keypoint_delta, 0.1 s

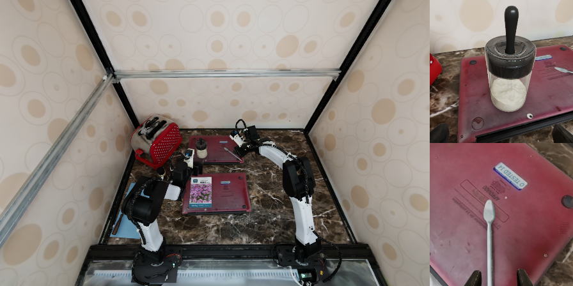R 132 839 631, -39 80 45, 73 -2 68, 34. L -113 809 544, 24 30 92, 97 0 -25, 93. Camera 907, 0 77 63, 100 0 0

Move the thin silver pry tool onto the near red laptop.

R492505501503502492494504489 L507500508509500495502500503
